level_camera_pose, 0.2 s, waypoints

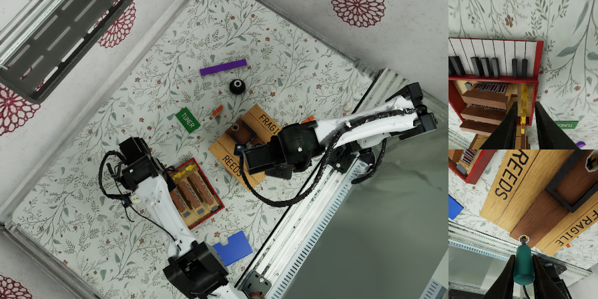R 139 814 120, 0 100 0, 20 0 98, 24. L -185 911 75, 0 100 0, -58 0 81, 27. Camera 985, 0 98 19, 100 0 0
R535704280500600500520500598024 L454728269500600500442500581027

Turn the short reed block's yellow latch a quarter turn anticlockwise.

R535703280500600500519500598012 L454725269501600500441500581028
